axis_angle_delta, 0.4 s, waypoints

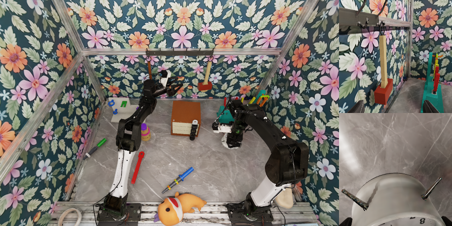R 319 -260 138, 3 -1 -100, 95 -32 3, 87. L 610 19 289, 40 -90 16, -91 -41 -1, 60. Camera -119 66 889, 64 1 -77, 0 -100 -1

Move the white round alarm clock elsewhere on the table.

right position: 5.5 -2.9 -6.2; rotation: 0.06 0.15 -0.99 9.5; gripper: 4.5
left position: 0.0 0.0 0.0; rotation: 0.27 0.96 0.08 0.1; gripper: 6.0
